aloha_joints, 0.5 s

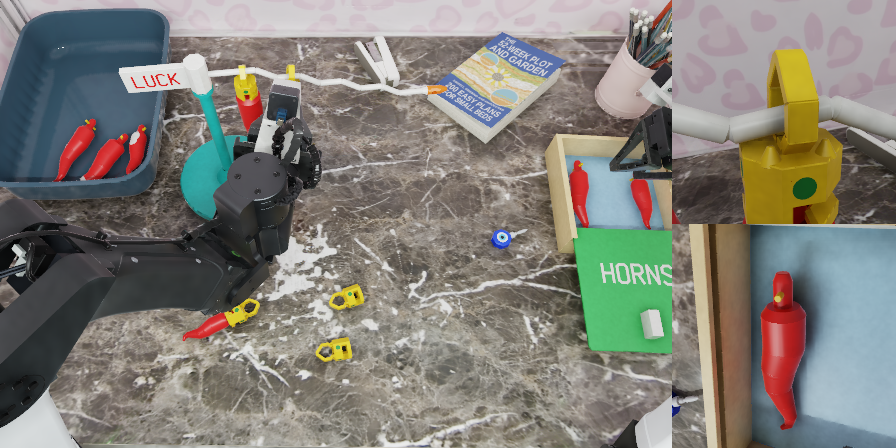R joints -24 123 107 -76 -24 -21, 406 -398 102, 12 40 -91, -1 -92 -40, 38. L joints -40 107 46 57 -35 7, 437 73 172, 100 -7 -6, -8 -99 -15, 28. Camera -2 3 716, 46 1 -89, 1 -100 0
[-0.695, 1.869, 0.810, 1.003, -0.610, 0.123, 0.32, -0.411, 2.144, 1.872, -1.332, -0.415, -0.371, 0.43]

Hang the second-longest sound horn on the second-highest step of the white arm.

[-0.686, 1.968, 0.807, 1.192, -0.581, 0.029, 0.00, -0.411, 2.144, 1.872, -1.332, -0.415, -0.371, 0.43]
